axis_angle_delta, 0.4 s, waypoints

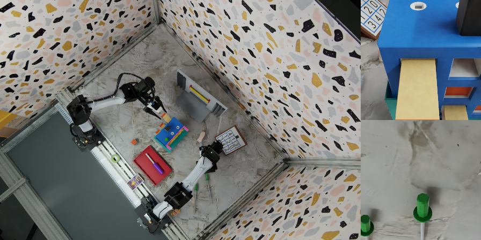R 359 -313 77, -21 -36 -91, 87 -50 -1, 35. L 372 76 185, 13 -91 -39, -99 -14 1, 43. Camera 289 -169 1508, 10 12 -99, 76 -65 0

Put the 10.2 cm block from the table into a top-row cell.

right position: 0.0 0.0 0.0; rotation: -0.23 0.79 0.57 0.1; gripper: 3.6
left position: -0.1 2.0 -0.1; rotation: -0.86 -0.39 -0.33 3.4; gripper: 4.4
